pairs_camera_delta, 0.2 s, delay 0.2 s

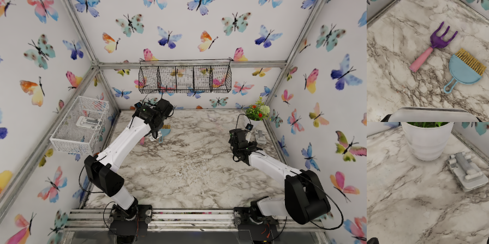R 343 100 873, 46 -20 86, 85 39 -36, 90. L -178 17 778, -39 7 92, 76 -53 37, 64. Camera 881, -2 -65 -76

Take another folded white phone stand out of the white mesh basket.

R: position x=+0 y=+0 z=+0 rotation rx=+0.0 ry=+0.1 rz=+0.0 grip=+1 | L: position x=+45 y=+19 z=+56 rotation rx=-3.0 ry=+4.9 rz=+7.3 grip=-41
